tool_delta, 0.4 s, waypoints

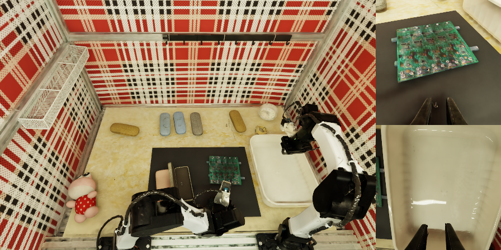R 431 720 452, -2 99 16, 99 0 11, 20. L 164 857 316, 30 49 82, 94 -1 -33, 19. Camera 895, 1 77 64, 100 -1 0

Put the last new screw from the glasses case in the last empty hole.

R500500500500500500501 L482495513508499499501
